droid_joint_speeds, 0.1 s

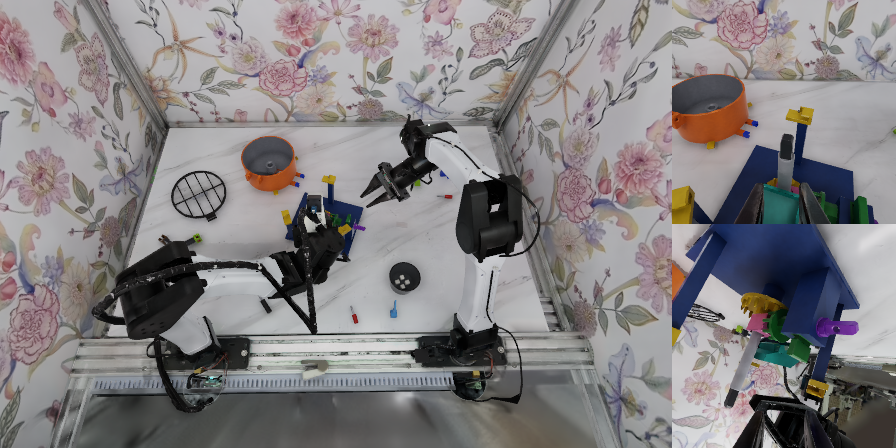R joints 13 118 99 -74 -52 62, 345 -87 152, -22 75 -62, -81 -49 -31, 25. L joints -63 90 41 24 -58 -23, 300 40 166, 97 -2 -23, -2 -100 1, 22. Camera -159 4 903, 50 -1 -87, -1 -100 0

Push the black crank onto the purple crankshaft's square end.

[0.01, -0.40, -0.52, 0.44, 0.17, -1.02, 0.73, 0.00, 0.00, 0.00, 0.00, 0.00, 0.00, 0.78]
